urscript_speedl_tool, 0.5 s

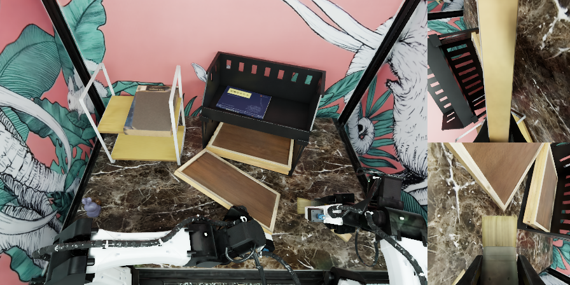R 310 679 310, -43 75 51, 2 -55 83, 37. L 86 689 303, 36 55 76, -42 82 -39, 14. Camera 880, 0 77 63, 100 0 0

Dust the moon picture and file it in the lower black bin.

speedl(in_tool([-0.019, 0.008, -0.011, -0.02, -0.02, 0.10]), a=5) # right
rq_move(255) # right
speedl(in_tool([0.033, 0.018, 0.023, 0.13, -0.07, -0.11]), a=5) # left
rq_move(255) # left
